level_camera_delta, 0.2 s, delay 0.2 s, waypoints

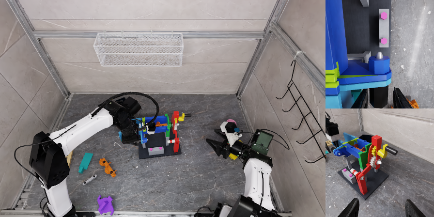R 213 656 400, -71 25 66, 68 0 73, 60. L -123 728 424, 25 97 3, 12 0 -99, 35. Camera 873, 0 76 65, 100 0 0

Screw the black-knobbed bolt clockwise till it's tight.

R500500500501500500500 L501502500500499500499
